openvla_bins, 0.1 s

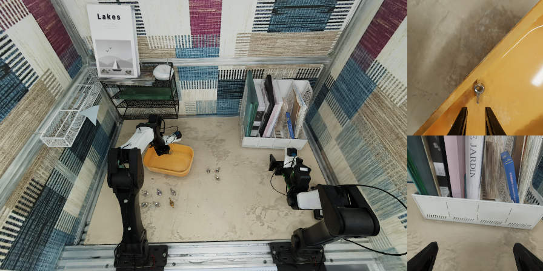R 369 99 912, 0 -62 78, 100 -4 -3, 89. L -199 79 1018, 17 43 89, 48 75 -45, 23. Camera 891, -1 -62 -78

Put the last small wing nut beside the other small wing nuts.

128 128 128 128 128 128 255 128 131 131 128 128 128 68
